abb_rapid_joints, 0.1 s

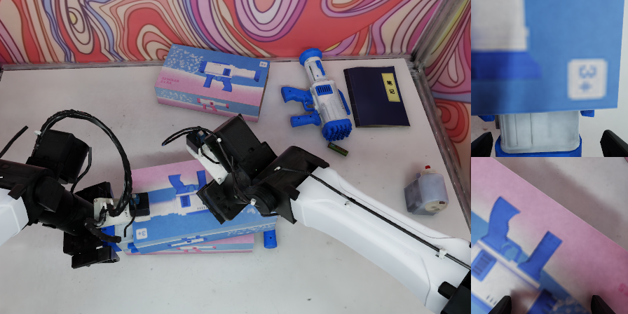R joints 44 99 79 -40 0 -1, 314 -8 151, 36 35 -87, 70 -71 0, 65. L joints -14 84 60 -59 17 66, 247 192 113, 2 -30 -95, -99 -16 3, 92. Camera 20 -17 795, 49 -3 -87, -3 -100 2
T_ROB_R: MoveAbsJ [44.0,99.1,78.6,-39.6,-0.5,-1.4], vmax, fine, tool0;
T_ROB_R: g_MoveTo 64.8;
T_ROB_L: MoveAbsJ [-14.3,84.3,59.9,-59.5,16.9,66.1], vmax, fine, tool0;
T_ROB_L: g_MoveTo 92.3;

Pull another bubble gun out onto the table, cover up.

T_ROB_R: MoveAbsJ [44.0,99.3,76.4,-36.7,-0.5,-1.4], vmax, fine, tool0;
T_ROB_R: g_MoveTo 64.9;
T_ROB_L: MoveAbsJ [-15.3,85.5,58.5,-55.7,16.1,64.6], vmax, fine, tool0;
T_ROB_L: g_MoveTo 92.8;
